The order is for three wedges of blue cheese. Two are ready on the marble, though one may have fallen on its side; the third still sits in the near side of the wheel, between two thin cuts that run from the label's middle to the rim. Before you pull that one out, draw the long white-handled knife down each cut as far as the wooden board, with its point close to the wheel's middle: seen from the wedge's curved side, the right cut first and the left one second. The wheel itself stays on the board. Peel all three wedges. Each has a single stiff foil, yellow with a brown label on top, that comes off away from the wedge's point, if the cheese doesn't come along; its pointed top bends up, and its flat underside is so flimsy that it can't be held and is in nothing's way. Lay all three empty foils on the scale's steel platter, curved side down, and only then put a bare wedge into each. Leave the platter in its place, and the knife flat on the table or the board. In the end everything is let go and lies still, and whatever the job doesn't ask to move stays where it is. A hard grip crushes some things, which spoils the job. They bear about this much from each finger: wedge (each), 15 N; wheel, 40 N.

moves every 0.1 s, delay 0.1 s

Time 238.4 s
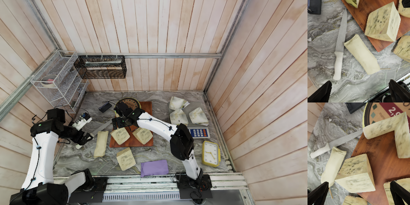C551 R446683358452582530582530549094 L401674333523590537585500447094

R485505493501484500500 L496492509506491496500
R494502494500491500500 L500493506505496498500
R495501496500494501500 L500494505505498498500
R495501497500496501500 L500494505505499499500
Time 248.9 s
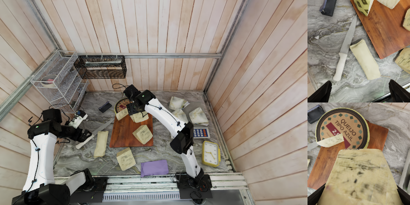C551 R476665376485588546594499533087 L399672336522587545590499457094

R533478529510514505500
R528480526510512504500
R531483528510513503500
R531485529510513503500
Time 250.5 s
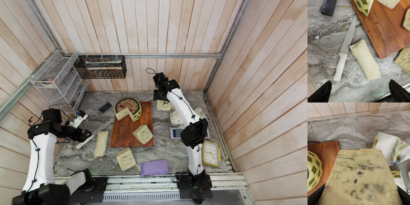C551 R520663397508586550599499486087 L399672336522587545590499457094

R535485534512514499500
R536491534510514499500
R532497532508513498500
R533505532507513497500
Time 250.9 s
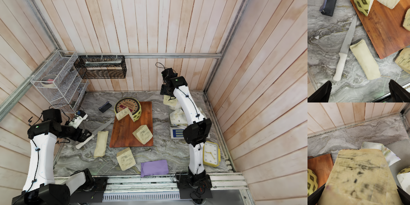C551 R533658402514584553596502473087 L399672336522587545590499457094

R531508530507512497500
R522506526507510497500
R512510523508507498500
R504514522508505498500
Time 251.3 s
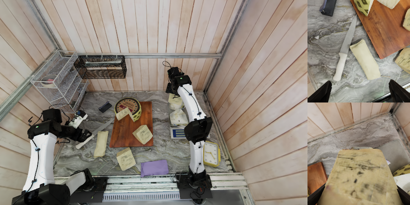C551 R542661405520584551593501463087 L399672336522587545590499457094

R501518521508503498500
R500506519509502498500
R499497519512502499500
R499490519514502499500
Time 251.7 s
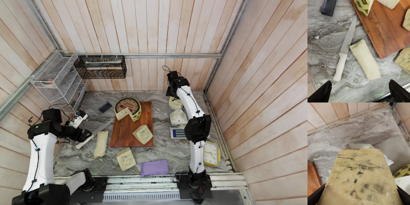C551 R543670406522586547592497462087 L399672336522587545590499457094

R500493518513502499500
R501492515512502499500
R501489515513502499500
R500487515513502499500
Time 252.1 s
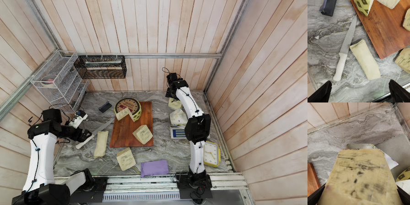C551 R543674407522586547592497462087 L399672336522587545590499457094

R500483515513502499500
R501481515513502499500
R501480514513502499500
R501481513513502499500
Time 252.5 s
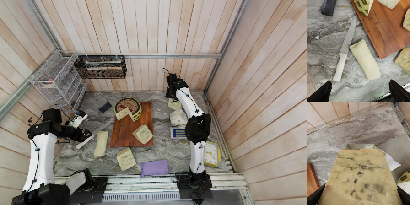C551 R542675407522585547592498462087 L399672336522587545590499457094

R501481513512502499500
R502480513512502499500
R502481513511502499500
R501484512510502499500
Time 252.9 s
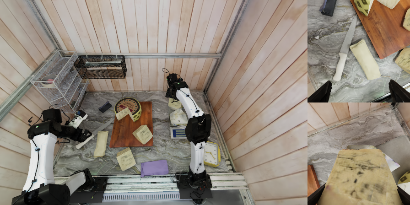C551 R543674408522584550592499461087 L399672336522587545590499457094

R500490510507501500500
R499496507504501500500
R498500505
R498502503
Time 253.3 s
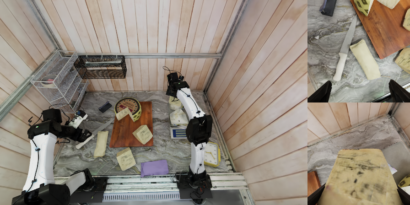C551 R544670410524580555591501460087 L399672336522587545590499457094

R498502502
R498503501
R498503501
R498503501
R498502501
R499503501
R499502501
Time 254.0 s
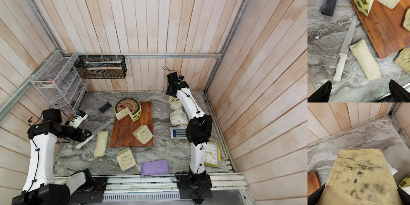C551 R543670410524580556591501459087 L399672336522587545590499457094

R500502501
R500502501
R500502501
R500502501
R500502501
R505511502
R509519503
R511527503
R512530501
R510524501
R505517502503498501500
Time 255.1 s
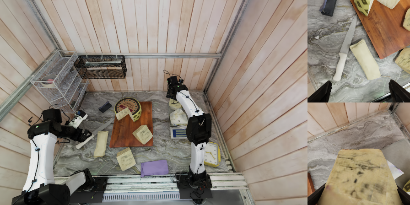C551 R545679410525581553591499459087 L399672336522587545590499457094

R501513502504497502500
R499512501504497502500
R499507500504498502500
R500503501504498502500
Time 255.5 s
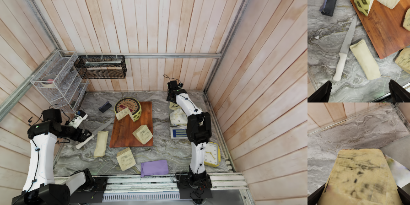C551 R546688411525581553591499459087 L399672336522587545590499457094

R500502499503498502500
R501505497
R502506496
R503508496
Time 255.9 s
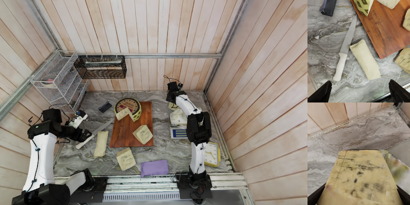C551 R545689413524579557591501459087 L399672336522587545590499457094

R505507498
R506506500
R507507501
R507507503
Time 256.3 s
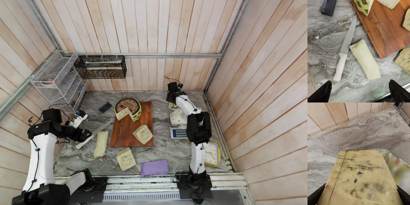C551 R546690413524579557591502459087 L399672336522587545590499457094

R507508506
R506508507
R504508505
R502508502
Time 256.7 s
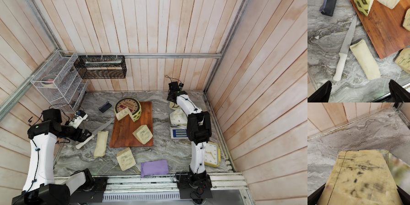C551 R547690415524578557591502459087 L399672336522587545590499457094

R501508500498498501514
R501508500498498501508
R501510499497498501505
R499518491492497501500
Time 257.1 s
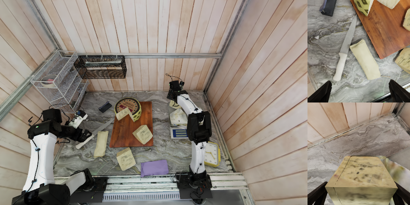C551 R548687418524575561591504458094 L399672336522587545590499457094

R497520489491497500500
R497520489491497501500
R497519489492498501500
R498517491493499501500
